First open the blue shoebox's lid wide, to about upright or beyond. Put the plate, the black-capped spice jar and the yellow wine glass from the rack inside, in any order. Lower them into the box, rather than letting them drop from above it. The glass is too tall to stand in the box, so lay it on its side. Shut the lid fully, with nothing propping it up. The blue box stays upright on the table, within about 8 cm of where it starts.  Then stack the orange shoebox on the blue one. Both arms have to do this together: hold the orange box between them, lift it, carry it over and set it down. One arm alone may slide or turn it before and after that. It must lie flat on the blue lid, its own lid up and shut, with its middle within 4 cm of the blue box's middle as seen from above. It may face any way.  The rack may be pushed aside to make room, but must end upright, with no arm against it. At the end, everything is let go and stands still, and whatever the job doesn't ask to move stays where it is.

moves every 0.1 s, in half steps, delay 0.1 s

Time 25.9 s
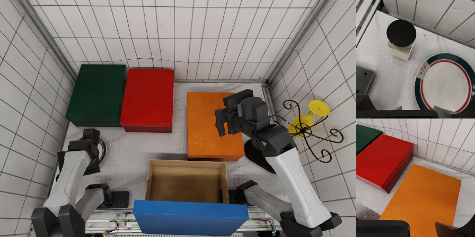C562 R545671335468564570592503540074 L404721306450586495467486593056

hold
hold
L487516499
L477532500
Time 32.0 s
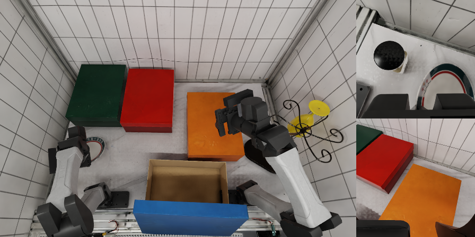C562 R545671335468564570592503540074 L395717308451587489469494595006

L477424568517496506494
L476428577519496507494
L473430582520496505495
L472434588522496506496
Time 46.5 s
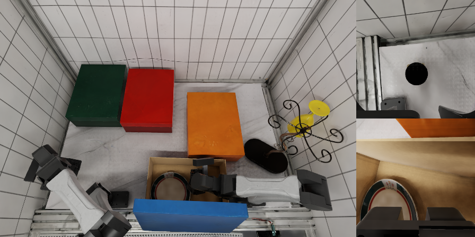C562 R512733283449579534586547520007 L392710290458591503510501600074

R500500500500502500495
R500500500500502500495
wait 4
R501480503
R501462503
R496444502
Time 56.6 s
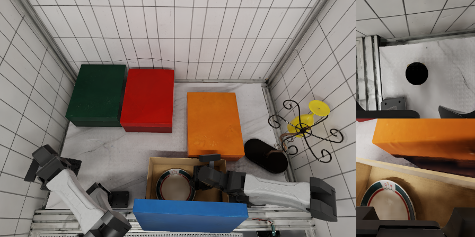C562 R519733288451579536587546519043 L392710290458591503510501600074

R491494499
R494494499
R494494499
R494494499
R494496499
R497498498
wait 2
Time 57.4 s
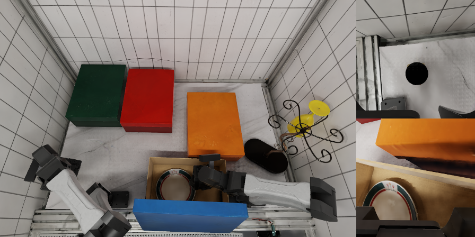C562 R519732288450579536587547519043 L392710290458591503510501600074

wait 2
R509490494 L486504501501500503500
R516478489 L471508501500500504500
R525468487 L457512504499500509500
R531466488 L450512509501504510500
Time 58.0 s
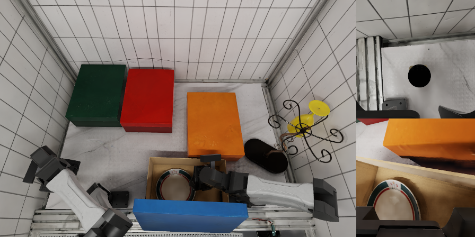C562 R519728287446576536584550520043 L390710289457590501507502600074

R535470493498500492500 L445512513502506513500
R540476496498500487500 L442510514503506514500
R535490496497500486500 L448522515506508513500
R528502496497500486500 L455530517505508510500
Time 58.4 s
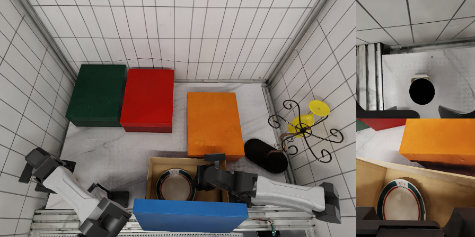C562 R521721286445575536583552520043 L383714289455589499507505600074

R525512497497500486500 L468528518506508506500
R520512498498500487500 L471522520507508504500
R517510499499500490500 L472516518507506507500
R513508501501500491500 L475518518509504505500
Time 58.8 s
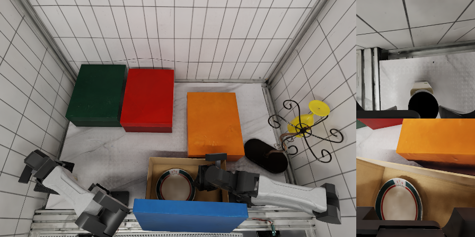C562 R522722285447577535585549519043 L380718290454589499508505600074

R511504502500500493500 L483514516507504504500
R506502501 L483510516507504504500
L484510514507504504500
L484514514505504503500
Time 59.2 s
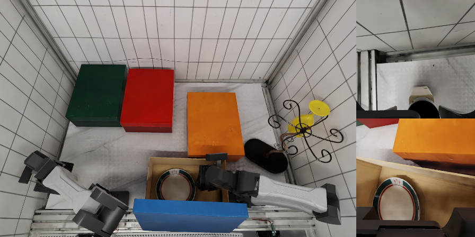C562 R523722286449578535586548519043 L378721290453588500508504600074

L485516512506504501500
L485512512506504501500
L488506512505504503500
L492502514505506503500
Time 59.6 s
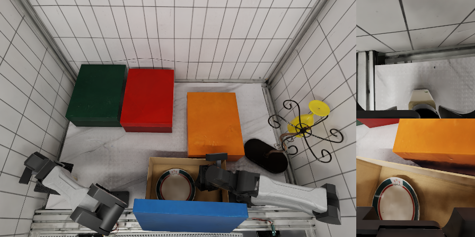C562 R524722286449579535586547519043 L377723290453588500508504600074

L494500513506506501500
L495502511504504500500
L498502511504504500500
L498500508
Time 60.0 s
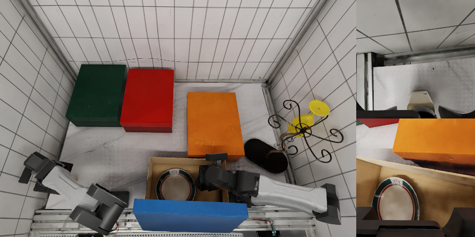C562 R524722286449579535586547519043 L376723291453588501509503600074

L499500506
hold
hold
hold
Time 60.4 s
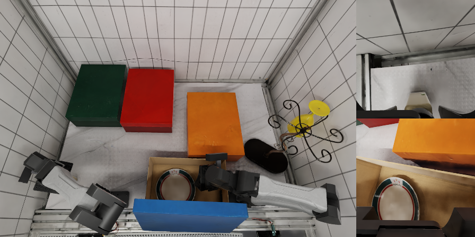C562 R524722286449579535586547519043 L376723292452588503510502600074

hold
L501500498500500500460
L501500498500500500460
L501500498500500500460
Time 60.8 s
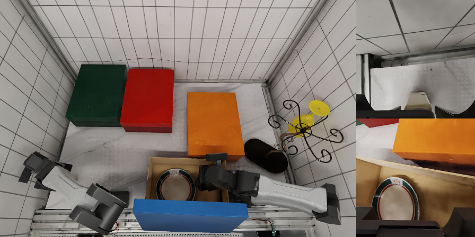C562 R524722286449579535586547519043 L376723292452588503510502599041

L501500498500500500460
L501500498500500500461
L501500498500500500461
L501500498500500500461
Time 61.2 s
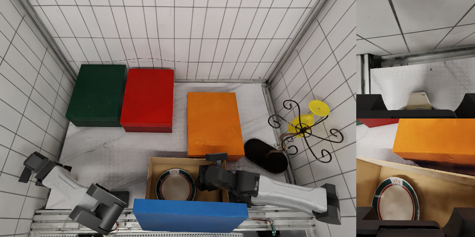C562 R524722286449579535586547519043 L376723292452588503510502599040

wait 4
R504482517504504498460 L500476500
R511464532507510493460 L500452500
R517448548510516487473 L516434512498510499490
R524442552512518481494 L522420530499522502490
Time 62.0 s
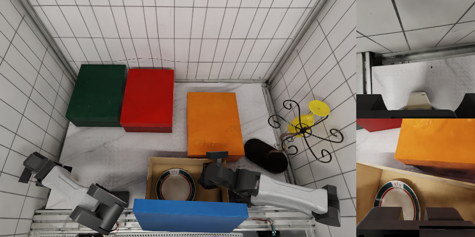C562 R523717289451578539587547516000 L377721291455589502510503599040

R536450553512518477500 L537424544499534502490
R546456552510518473500 L551436548497540498490
R551458550511518471500 L561446542496542495490
R551456550511518471500 L565448540496542495490
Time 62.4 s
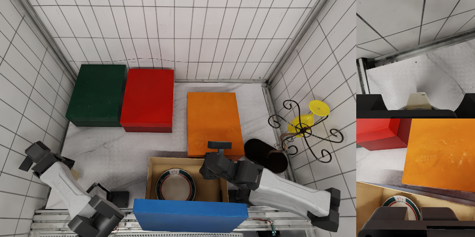C562 R525706300462579548592539508000 L386711301458590512536504593040

R551454548511518471500 L566448538498542496490
R552454549510518473500 L566448538499542497490
R554454545508518472500 L568450535499542497490
R556452546508518472500 L571452534500542496490
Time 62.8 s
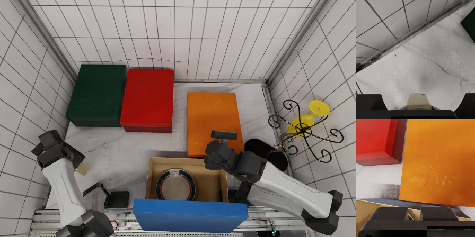C562 R529698308473579555595532501000 L396707307465591520558505582040

R555452544508518472500 L572452532500540496490
R555452544508518472500 L574454532500540496490
R559452541508518472500 L575456530501540494490
R559452541508518472500 L577458528501540494490
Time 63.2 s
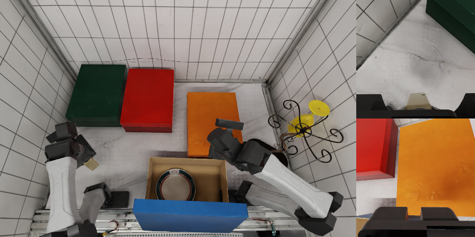C562 R533688316485578561597524493000 L409702313473592527578504563040

R560452539505518473500 L576458526501540494490
R561452538505518473500 L580458526501540494490
R563452539505518473500 L581460524501540494490
R565452535505518473500 L582460523504538493490
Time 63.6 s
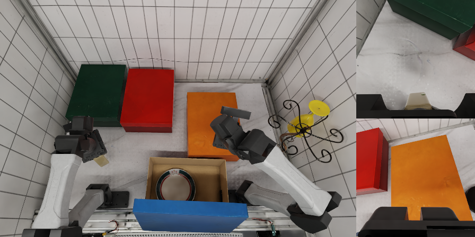C562 R539679325497576565597517484000 L422698317483593531591503541040

R566452534505518473500 L583462518504538493490
R567454532502518473500 L584460516504538493490
R571454530502518473500 L588462514502538492490
R572456528501518472500 L588462514502536492490
